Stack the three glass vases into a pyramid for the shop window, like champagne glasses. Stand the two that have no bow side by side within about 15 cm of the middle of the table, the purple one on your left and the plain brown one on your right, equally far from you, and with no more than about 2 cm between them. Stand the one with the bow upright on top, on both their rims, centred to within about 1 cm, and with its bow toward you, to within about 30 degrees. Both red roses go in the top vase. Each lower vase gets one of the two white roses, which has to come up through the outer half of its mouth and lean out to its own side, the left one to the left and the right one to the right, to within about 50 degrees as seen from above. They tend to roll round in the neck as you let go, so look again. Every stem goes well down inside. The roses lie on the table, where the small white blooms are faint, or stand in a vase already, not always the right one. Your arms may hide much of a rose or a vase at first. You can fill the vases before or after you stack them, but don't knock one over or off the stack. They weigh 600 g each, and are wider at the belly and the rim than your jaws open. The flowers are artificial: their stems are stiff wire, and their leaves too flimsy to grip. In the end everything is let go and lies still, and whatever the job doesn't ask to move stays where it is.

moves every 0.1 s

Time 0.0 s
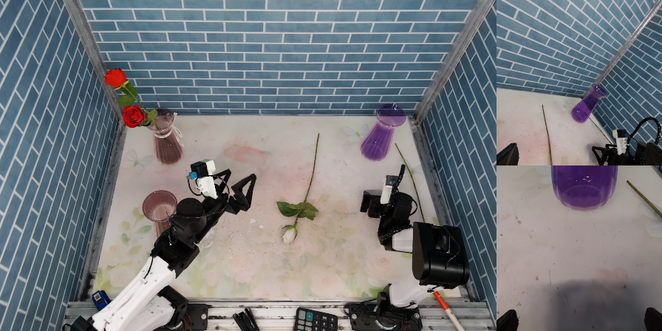C557 R613780402509550586599499490093 L497705376559497581566445450093

R500495502503500500500 L493504497499498502500
R500489505505501499500 L486507493497497504500
R500480509510501499500 L475513487496494507500
R501471513514502498500 L466518483494492510500
R502467514515502498500 L467522486493492512500
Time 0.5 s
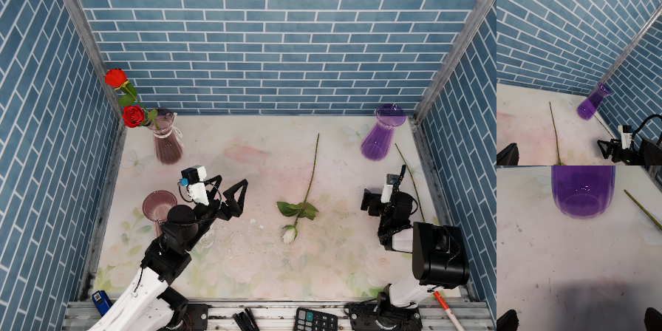C557 R613777403510546588599498489093 L490705371555500583570445454093

R502463516517502498500 L466528487492491514500
R501459518519502498500 L466531485491491515500
R500455520521503498500 L465533484490491516500
R500451523523503498500 L462532482490490517500
R500448525524503498500 L462531481490490518500
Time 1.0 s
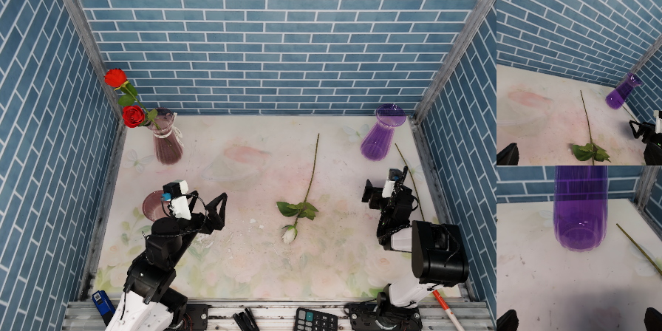C557 R614768408513531594599497487093 L476713364544515589582453468093

R502447525524503499500 L465527481491491517500
R502445527524503499500 L465523480491491517500
R502445529524503499500 L463520478492491518500
R501452525521503500500 L469515480493492515500
R501459523518502500500 L470518479493493516500
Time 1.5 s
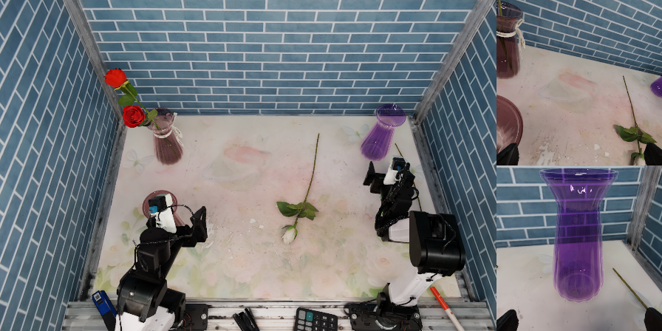C557 R615756417516512598599497484093 L462723358525531592593466486093

R502466520515502500500 L471520479491493517500
R501472516512502500500 L477516483493494515500
R500477510510501501500 L478518484493495515500
R499480505508501501500 L478521485492495516500
R499482504507501501500 L478518488494494514500
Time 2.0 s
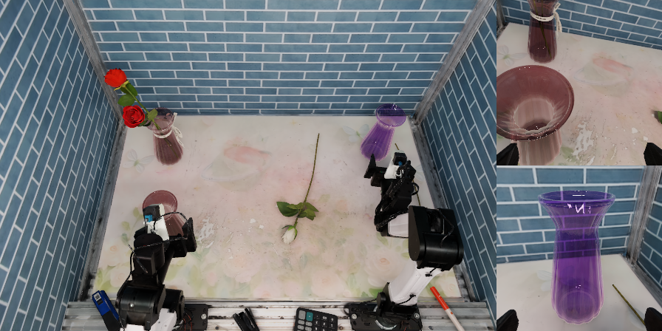C557 R616753421517506598599498483093 L451730353508542590598481500093

R498483504507501501500 L484523493493497513500
R499483504507501501500 L488525497493498511500
R499485504506500500500 L487527499493498510500
R500490503504500500500 L489522500495499509500
R500496501 L490516500497499508500
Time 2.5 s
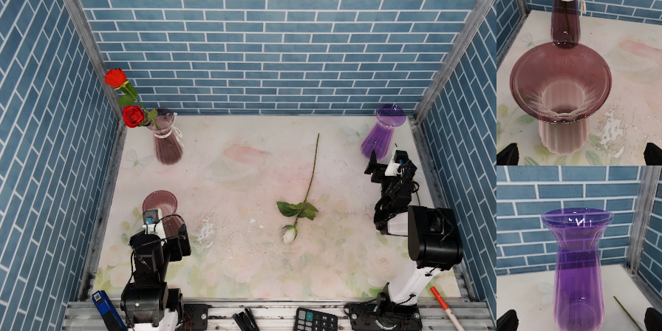C557 R615748422517500598598499483093 L445739353497550587599493508093

L497510500498501505500
L499507500499502504500
L498506501499501504500
L497508502499501504500
L496508502499500504500
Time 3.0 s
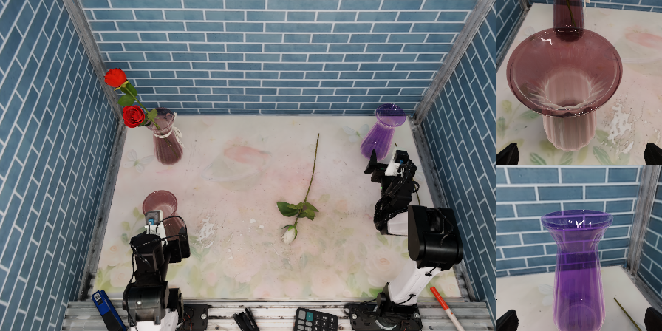C557 R615748422517500598598499483093 L444743353496553585600496507093

L496507503500500504500
L496504503501500504500
L497500503501500503500
L498497502502500503500
L498496502502501502500
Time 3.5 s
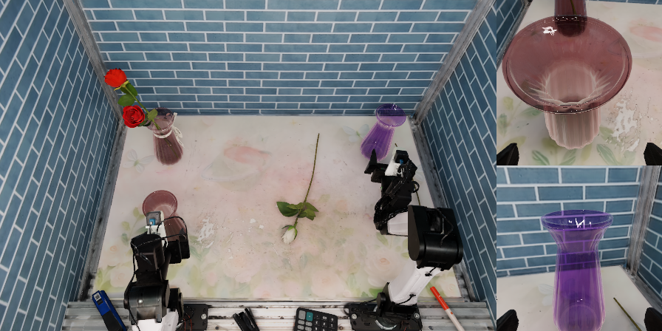C557 R615748422517500598598499483093 L444745353495554584600498508093

L498496502
L499496502
L502497502
L502498502
L502499501
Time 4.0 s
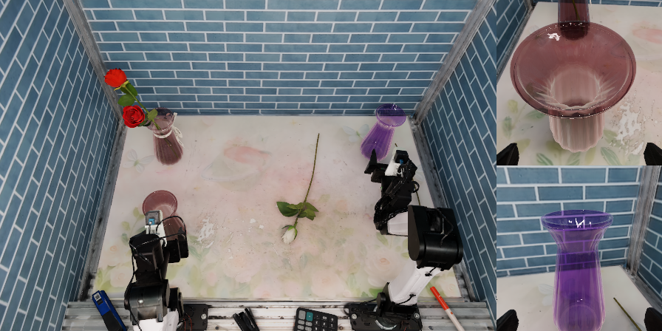C557 R615748422517500598598499483093 L443745354493553585600500508093

hold
hold
hold
R500501508
R501501517
R503500531
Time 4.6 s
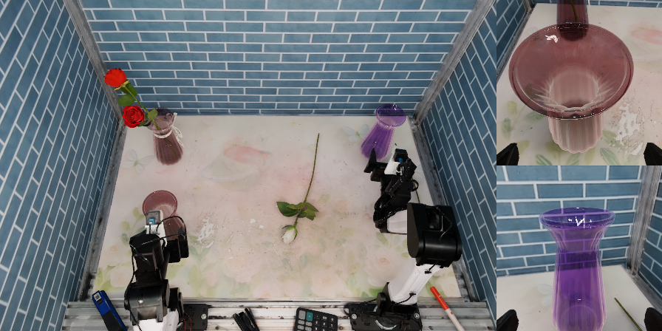C557 R616749425517500598598499483093 L443744354494552585600500507093

R504497540
R504498537
R504500537
R505502539
R505502532
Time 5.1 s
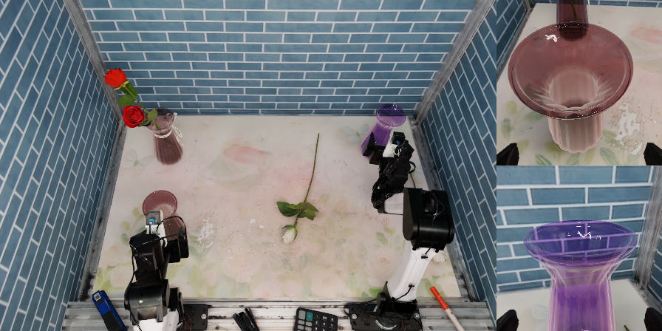C557 R617748441518499598598500482093 L443744354494552585600500507093

R506502533
R507502534
R508501534
R507502528
R505503515
